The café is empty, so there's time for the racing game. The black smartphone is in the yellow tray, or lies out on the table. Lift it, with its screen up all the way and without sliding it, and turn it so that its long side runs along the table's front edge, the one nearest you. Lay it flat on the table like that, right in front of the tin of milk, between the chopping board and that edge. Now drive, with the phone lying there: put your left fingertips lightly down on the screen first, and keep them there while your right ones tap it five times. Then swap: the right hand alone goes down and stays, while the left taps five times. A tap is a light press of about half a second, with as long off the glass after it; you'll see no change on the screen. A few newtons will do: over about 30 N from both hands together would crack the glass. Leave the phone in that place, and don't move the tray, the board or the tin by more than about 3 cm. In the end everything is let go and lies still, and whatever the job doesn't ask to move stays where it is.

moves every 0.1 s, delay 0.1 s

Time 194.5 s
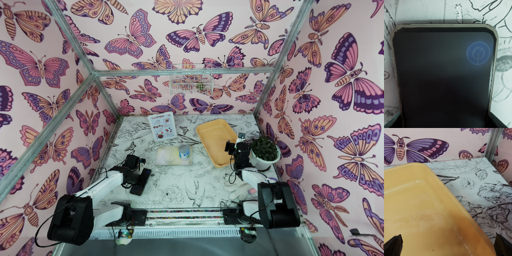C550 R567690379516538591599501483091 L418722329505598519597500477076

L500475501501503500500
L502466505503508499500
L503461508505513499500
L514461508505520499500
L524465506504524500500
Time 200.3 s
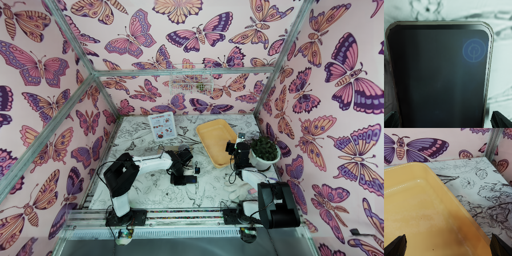C550 R566690378515538591599501484078 L483721333517598497501497400091

R462497479497480498481 L502469503506488492500
R466499483497482498490 L501476503506487492500
R465503481496480497481 L499482502506484492482
R463507478494479497481 L500485505507482491482
R467508480495481497490 L500486506507483492490
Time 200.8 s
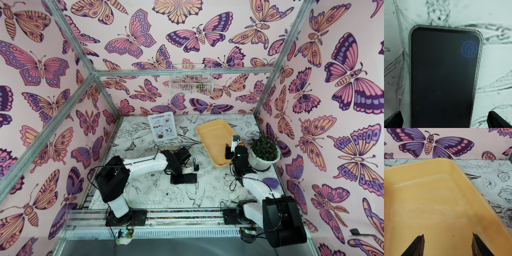C550 R555689372497539592600499504042 L483715332523597502511499401079

R465506479495480497481 L501484509508482490477
R463509478495479497481 L502483511509481489477
R467509480495481497490 L501485510509483490487
R465509479496480497481 L501484510509482490471
R463509477496479497481 L501484511510480489472
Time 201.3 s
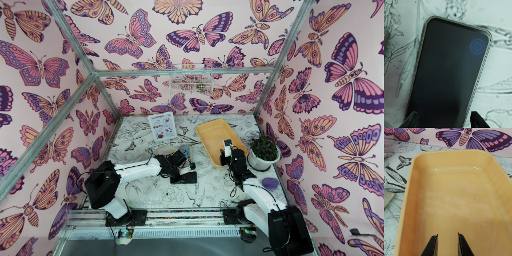C550 R542690365476544587596497527012 L481713332529595512529503404045

R468508479496482497494 L501485511509482490485
R467508478496480497500 L500485512509481489476
R465509477496479497500 L500485513510480488476
R469508480497481498500 L500486512509482489492
R467508478497480498500 L500485512510481488500
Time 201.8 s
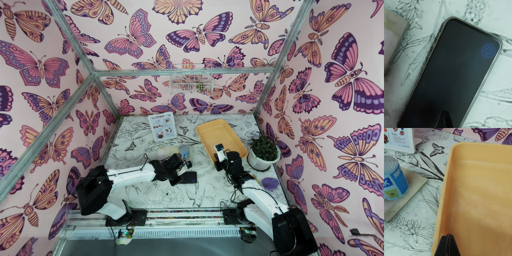C550 R529693357458549577587497550000 L479713331533592522547505412000

R465510477497479498500 L501484514511479487500
R468510479497482498500 L500485513510482488500
R467513478496481497500 L500485514510480488500
R466514478496479497500 L500485515511479487500
R471512481497482498500 L500485514510481488500
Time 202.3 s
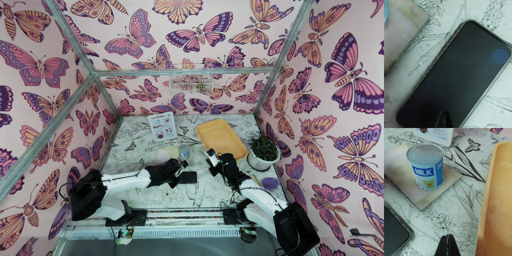C550 R517697349443552563573497568000 L477713332535587534563505422000

R469511481497480498500 L499485514511480487500
R465509481499479499500 L499485516511478486500
R468506484500481500500 L499485514511481488500
R466504485501482502500 L499486515511480488500
R464502487503483503500 L500485515511479487500
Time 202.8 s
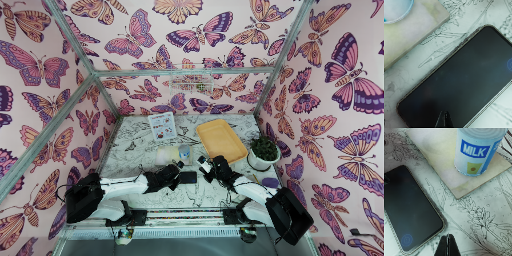C550 R507706340434561544555501583000 L475714332534582546576504435000

R465502488503484503500 L500485514511480487500
R467506490503489503500 L500486514510481487500
R468507493505494505500 L501486514511481487500
R475507497505497505500 L501491514509485489500
R486507503504500504500 L501497512508489492500
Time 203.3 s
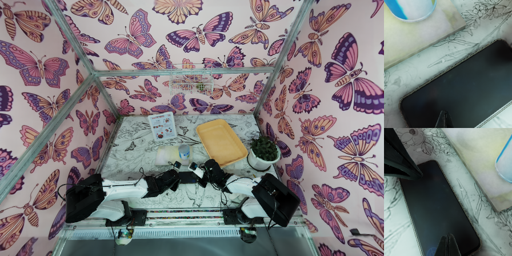C550 R496713333428562531540502591000 L475715333533576557586501449000

R494503508504502504500 L500501512506491494500
R495502508504502504500 L501502510506493495500
R497501506503502503500 L500500507504495497500
R498499504503501502500 L498498504502496498500
R498496505502501502500 L496498502501497500500
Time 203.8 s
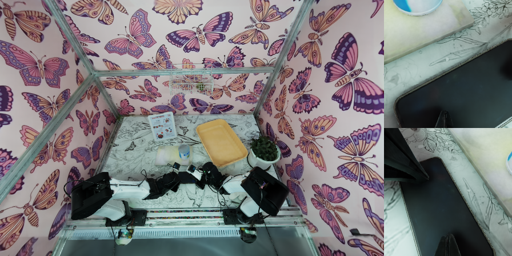C550 R494717333427560532540501592000 L474719333531574559589500454000

R498497504 L494501500500498501500
R498498503 L492503497498498503500
R498498502 L491505496497499504500
R499499502 L489507494496499505500
R499500502 L489507493496499505500
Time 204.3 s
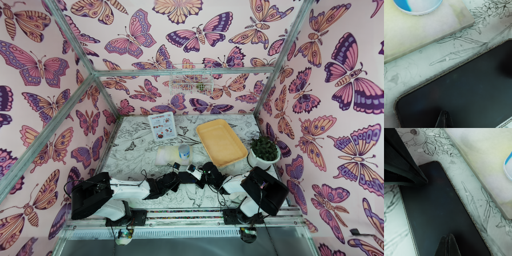C550 R494716334426559533541500591000 L474719333531574559589500454000

L487509492496499506500
L486511492495499506500
L485513491494499507500
L485512491495499507500
L484512491495499507500
L484512491495499507500
L484512491495499507500
L484512491495499507500
L484512492495499507500
L485512492495499507500
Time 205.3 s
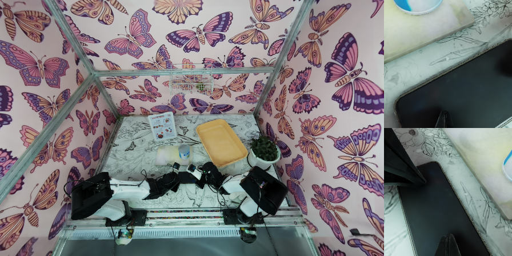C550 R494716334426559533541500591000 L474719333531575559589500454000

L486512492495499507500
L487512493496500507500
L487511493496500507500
L488511494496500507500
R504505498498501498500 L488511494496500507500
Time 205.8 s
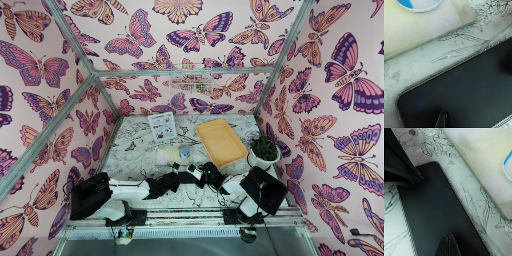C550 R494716334426559533541500591000 L473719333531575559589499454000

R508512495496501495500 L488511494497500506500
R510515494495501493500 L488511494497500506500
R512518492493501492500 L488511494497500506500
R513520489493501491500 L488511494497500506500
R514522488492501491500 L488511494497500506500
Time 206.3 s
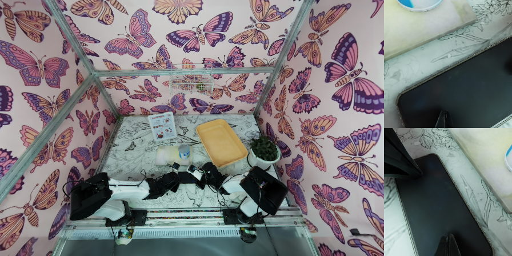C550 R495718333428562532542501591000 L473719333530575558589500454000

R513520489493501492500 L488511494497500506500
R513521488493500492500 L488511494497500506500
R505509494497500497500 L488511494497500506500
R498497500501499502500 L488511494497500506500
R494490504504499505500 L488511494497500506500
R494490504504499505500 L488511494497500506500
R494491502503499504500 L488511494497500506500
R501502497499499499500 L488511494497500506500
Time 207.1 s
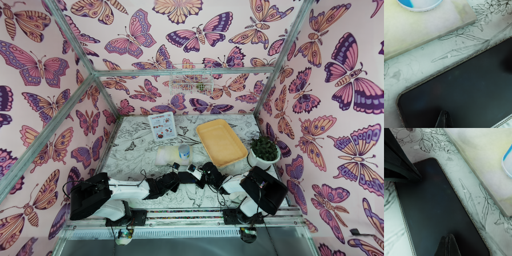C550 R494717334427560534542500591000 L473719333530575558589500454000

R506510494496500496500 L488511494497500506500
R509514492494500494500 L488511494497500506500
R511516491493500493500 L488511494497500506500
R512519489492500492500 L488511494497500506500
R513521488492500491500 L488511494497500506500
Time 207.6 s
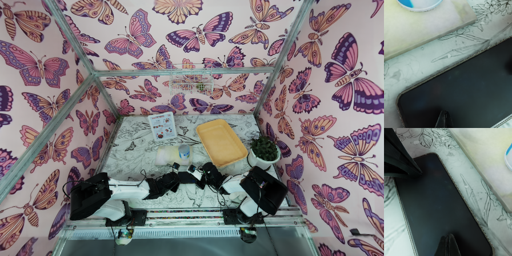C550 R495719333429562532542501591000 L473719333530575558589500454000

R513520488493500492500 L488511494497500506500
R513521487493500492500 L488511494497500506500
R506509493497500497500 L488511494497500506500
R498497500501499502500 L488511494497500506500
R494490504504499504500 L488511494497500506500
R494490504504499505500 L488511494497500506500
R494491502503499504500 L488511494497500506500
R500500498500499500500 L488511494497500506500
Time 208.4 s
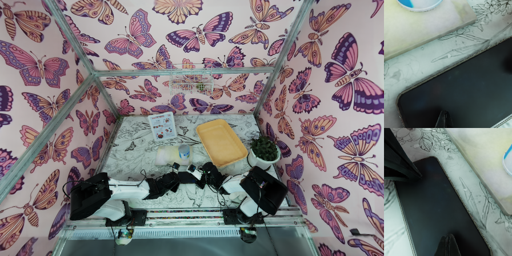C550 R494717334427560534542500591000 L473719333530575558589500454000

R506510494496500496500 L488511494497500506500
R509513493494500494500 L488511494497500506500
R511516491493500493500 L488511494497500506500
R512519489493500492500 L488511494497500506500
R513520488493500492500 L488511494497500506500
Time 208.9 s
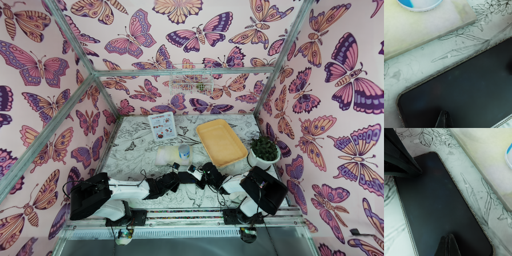C550 R495719333429562532542501591000 L473719333530575558589500454000

R513520488493500492500 L488511494497500506500
R513521487493500492500 L488511494497500506500
R506509493497500497500 L488512494497500506500
R498497500501499502500 L488511494497500506500
R494490504504499504500 L488511494497500506500
R494490504504499505500 L488511494497500506500
R494491502503499504500 L488511494497500506500
R500500498500499500500 L488511494497500506500
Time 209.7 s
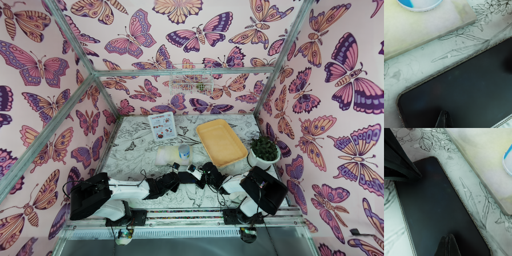C550 R494717334427560534542500591000 L473719333530575558589500454000

R506510494496500496500 L488511494497500506500
R509513493495500494500 L488511494497500506500
R510517491493500493500 L488511494497500506500
R512519489493500492500 L488511494497500506500
R513521488492500491500 L488511494497500506500
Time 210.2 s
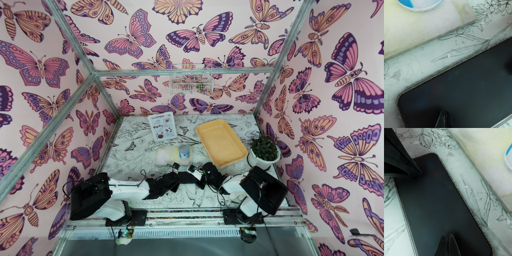C550 R495719333429562532542501591000 L473719333530575558589500454000

R513520488493500492500 L488511494497500506500
R513521487493500492500 L488511494497500506500
R506509493497500497500 L488511494497500506500
R498497500501499502500 L488511494497500506500
R494490504504499504500 L488511494497500506500
R494490503504499505500 L488511494497500506500
R494491502503499504500 L488512494497500506500
R500500499500499500500 L488511494497500506500
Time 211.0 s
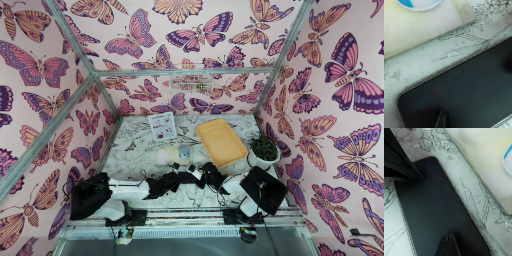C550 R494717334427560534542500591000 L473719333530575558589500454000

R506510494496500496500 L488511494497500506500
R509513493495500494500 L488511494497500506500
R510516491493500493500 L488511494497500506500
R512519489493500492500 L488511494497500506500
R513521488492500491500 L488511494497500506500
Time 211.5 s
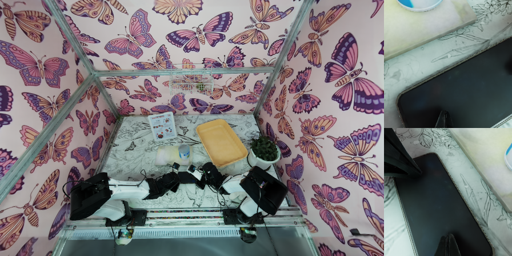C550 R495719333429562532542501591000 L473719333530575558589500454000

R513520488493500492500 L488511494497500506500
R513521487493500492500 L488511494497500506500
R506509493497500497500 L488511494497500506500
R498497500501499502500 L488511494497500506500
R494490504504499504500 L488511494497500506500
R494490503504499505500 L488511494497500506500
R494491502503499504500 L488511494497500506500
R497494501502499503500 L488511494497500506500
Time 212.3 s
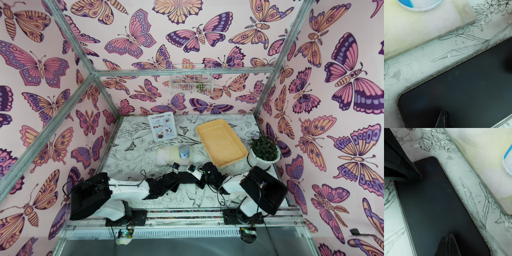C550 R494717334427560534542500591000 L473719333530575558589500454000

R498497499 L488511494497500506500
R499498499 L496500501500499502500
R499499498 L503491506503498498500
L508484510505498495500
R499500498 L511480512506498493500
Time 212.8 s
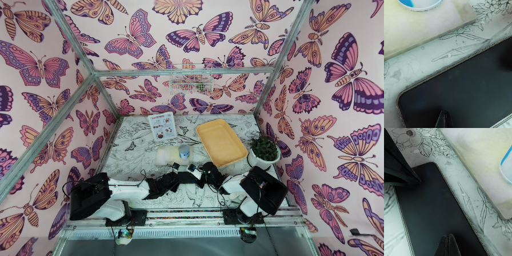C550 R494716335427558535542499591000 L473719332530575558589500454000

R502503497499499499500 L513479514508498492500
R503506496497499498500 L514477515509497491500
R505509494496499496500 L513478516509497491500
R507512492495499495500 L513479516509497491500
R509515491494500494500 L513479516509497491500
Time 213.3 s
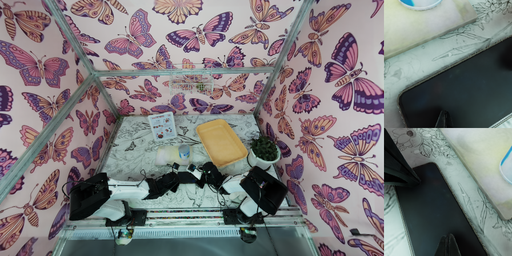C550 R494716335427559534542500591000 L473719332530576558589500455000

R509515491494500493500 L512480516509497492500
R509515492494500493500 L512480516509496492500
R509515492495500494500 L512481516509497492500
R509514493495500494500 L511482516509497492500
R509515492495500494500 L511483515509497492500
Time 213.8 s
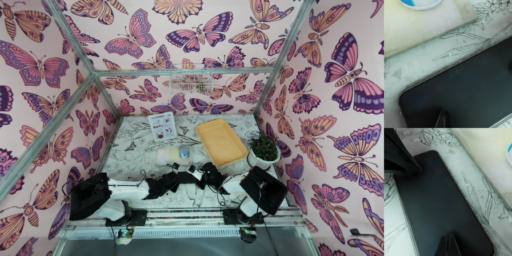C550 R495719333429563532542502591000 L473719332530576558589500455000

R509515492495500494500 L511483515509497493500
R509515492495500494500 L511483515509497493500
R509514492495500494500 L511483515508497493500
R509514492495500494500 L511483515508497493500
R509514492495500494500 L511483515508497493500
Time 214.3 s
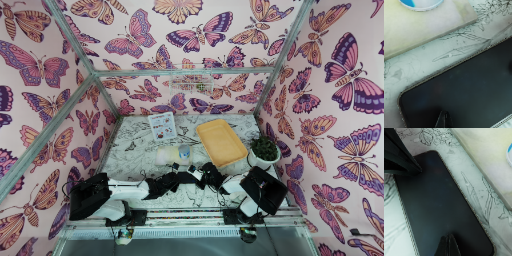C550 R495719333429563532542502591000 L473719333530575559589499455000

R509514492495500494500 L511483514508497493500
R509514492495500494500 L511483512507498493500
R508513493496500495500 L511485510506499493500
R508512493496500495500 L510488507504499494500
R508512493496500495500 L508491504503500496500
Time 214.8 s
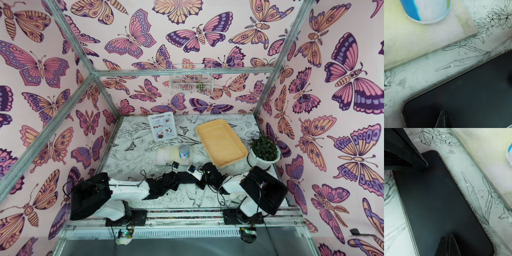C550 R495719333429563532542502591000 L474716335531571563590499457000

R508512493496500495500 L505494502
R508512493496500495500 L503496501
R508512493496500495500 L503497501
R508512493496500495500 L502498500
R508512493496500495500 L502498500
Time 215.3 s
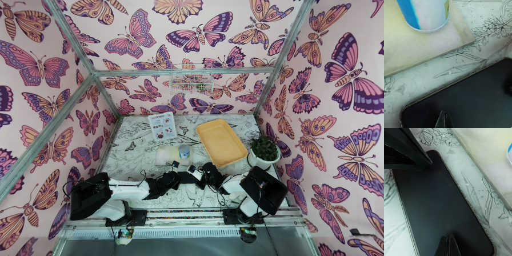C550 R495719333429563532542502591000 L475715336532569565591498458000

R508512493496500495500
R508512493496500495500
R508512493496500495500
R508512493496500495500
R508512493496500495500 L498503498499501501500
R508512493496500495500 L496506496498501502500
R508512493496500495500 L492512492495502505500
R508512493496500495500 L488518487492503508500
R508512493496500495500 L486520484490503510500
R508512493496500495500 L485520484490503510500
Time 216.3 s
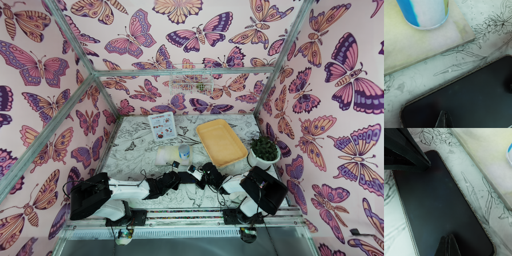C550 R495719333429563532542502591000 L474716335531571563590499457000

R508512493496500495500 L485520484491503509500
R508512493496500495500 L486520484491503508500
R508512493496500495500 L487518487492502507500
R508512493496500495500 L486519487493502507500
R508512493496500495500 L496506496498501501500
R508512493496500495500 L506493506504499495500
R508512493496500495500 L508491508505499494500
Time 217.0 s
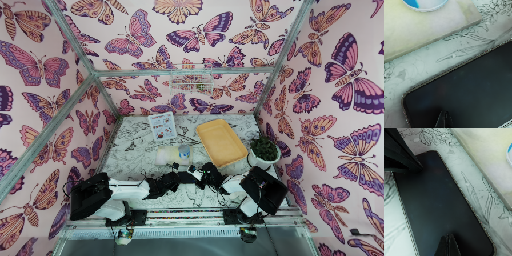C550 R495719333429563532542502591000 L472719333528575560590501456000

R508512493496500495500 L509489509506498493500
R508512493496500495500 L500499501501500499500
R508512493496500495500 L493510494496501504500
R508512493496500495500 L489515489494502507500
R508512493496500495500 L487517487492502508500
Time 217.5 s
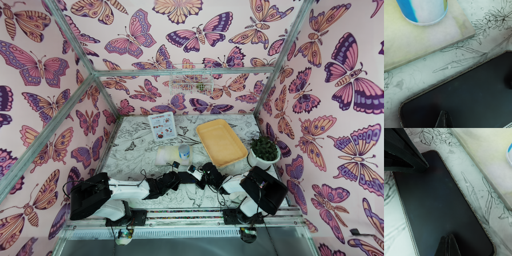C550 R495719333429563532542502591000 L474717335531572562590499456000

R508512493496500495500 L485519485491503509500
R508512493496500495500 L484521484491503509500
R508512493496500495500 L486519487493502508500
R508512493496500495500 L486519487493502508500
R508512493496500495500 L496506497499500502500
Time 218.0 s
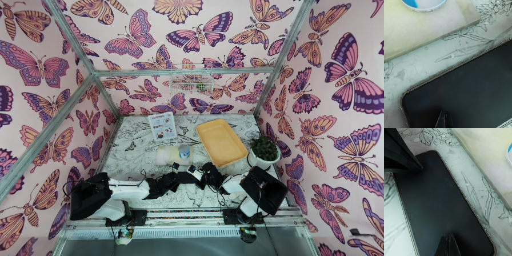C550 R495719333429563532542502591000 L472719333529575559590501456000

R508512493496500495500 L505493506504499495500
R508512493496500495500 L507491508505498494500
R508512493496500495500 L508489510506498494500
R508512493496500495500 L500499502501499499500
R508512493496500495500 L493509494497501504500
R508512493496500495500 L489514490494502507500
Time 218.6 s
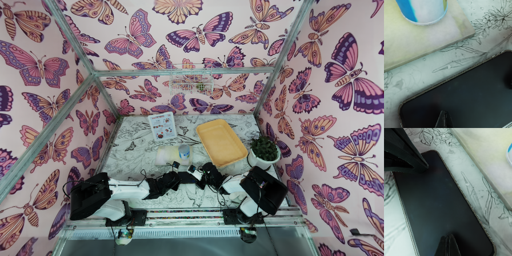C550 R495719333429563532542502591000 L474716335531572562590498456000

R508512493496500495500 L487517487492502508500
R508512493496500495500 L485519485491503509500
R508512493496500495500 L484521485491503509500
R508512493496500495500 L486518487493502508500
R508512493496500495500 L486519487493502508500
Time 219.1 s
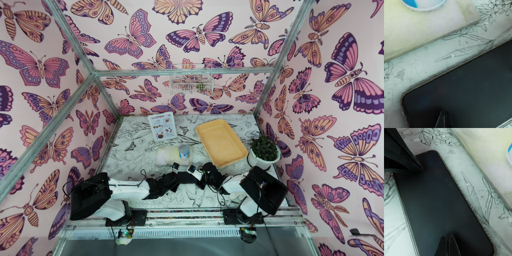C550 R495719333429563532542502591000 L472719333529575559590501456000

R508512493496500495500 L496506497499500502500
R508512493496500495500 L505493506504499495500
R508512493496500495500 L507491509505498494500
R508512493496500495500 L508489510506498494500
R508512493496500495500 L500499502501499499500
R508512493496500495500 L493509494497501504500
R508512493496500495500 L489514490494502507500
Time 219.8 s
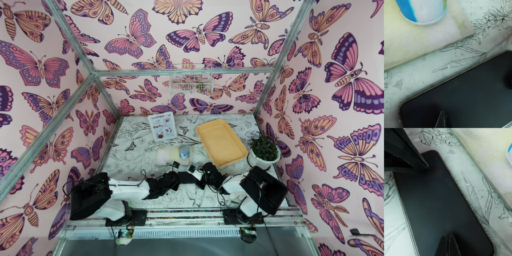C550 R495719333429563532542502591000 L474716335532572562590498456000

R508512493496500495500 L486517487493502508500
R508512493496500495500 L485519486492502509500
R508512493496500495500 L484521485491503509500
R508512493496500495500 L486519486492502508500
R508512493496500495500 L486519487493502507500
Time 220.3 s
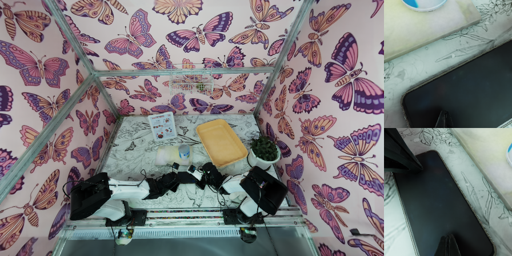C550 R495719333429563532542502591000 L472719333528575559590501456000

R508512493496500495500 L496506497499500501500
R508512493496500495500 L506493507504499495500
R508512493496500495500 L508490508505498494500
R508512493496500495500 L508489509506498494500
R508512493496500495500 L500500502501499499500
R508512493496500495500 L494509494496501504500
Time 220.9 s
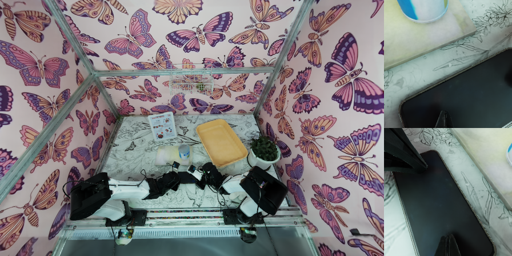C550 R495719333429563532542502591000 L474717335531572562590499456000

R508512493496500495500 L490514490494502506500
R508512493496500495500 L488516487492502508500
R508512493496500495500 L486519486492503508500
R508512493496500495500 L484521485491503509500
R508512493496500495500 L487518487493502507500
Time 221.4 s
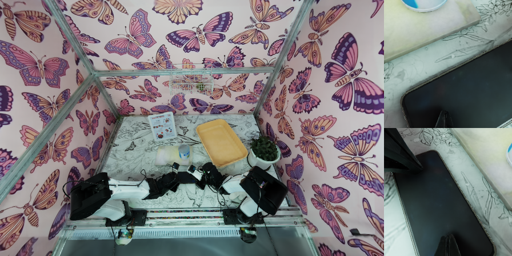C550 R495719333429563532542502591000 L472719333528575559590501456000

R508512493496500495500 L486519487493502507500
R508512493496500495500 L496506497499500501500
R508512493496500495500 L506493507504499495500
R508512493496500495500 L507491508505498494500
R508512493496500495500 L508489509506498494500
R508512493496500495500 L504493507504498496500
R508512493496500495500 L502496504503499498500
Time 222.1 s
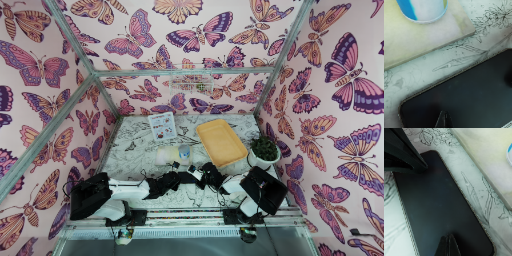C550 R495719333429563532542502591000 L474716335531572562590499456000

R508512493496500495500 L500499502
R508512493496500495500
R508512493496500495500
R508512493496500495500 L498501501
R508512493496500495500 L498502500
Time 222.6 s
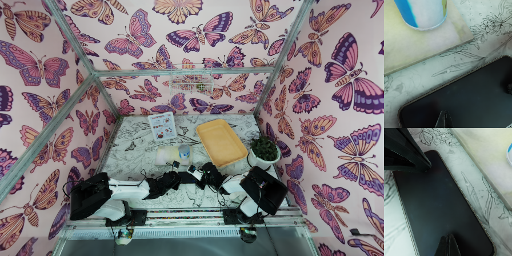C550 R495719333429563532542502591000 L475715336532570564590498457000

R508512493496500495500 L498502500
R508512493496500495500 L498503499
R508512493496500495500 L497503499
R508512493496500495500 L497503499
R508512493496500495500 L497503499
R508512493496500495500 L498503499
R508512493496500495500 L498502499
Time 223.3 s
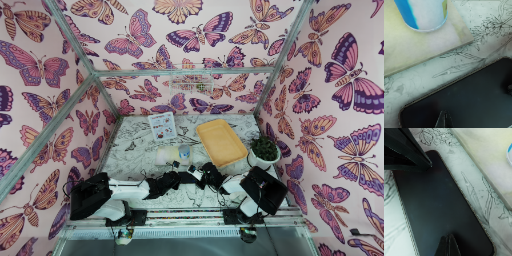C550 R495719333429563532542502591000 L475715336532569564590498457000

R508512493496500495500 L499502499
R508512493496500495500
R508512493496500495500
R508512493496500495500
R508502495496500496500 L496491500499500501500
R507491496497500496500 L492482500498500502500
R510478499498500498518 L485472504497501503518
R510465505501500500518 L481464510496502503518
R512454515504500504540 L477465516495502503540
